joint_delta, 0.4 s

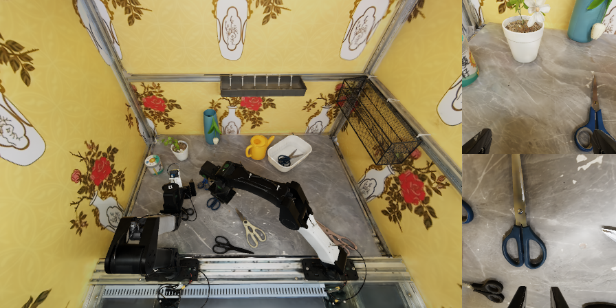R joints 58 137 128 -71 0 94, 272 125 88, 9 15 -99, -58 -79 -17, 19. L joints -2 79 14 42 -4 -5, 352 310 97, 92 5 -39, 7 -100 5, 87. Camera -126 69 888, 63 1 -77, 0 -100 -1

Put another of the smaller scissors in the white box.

R515519532481499504499
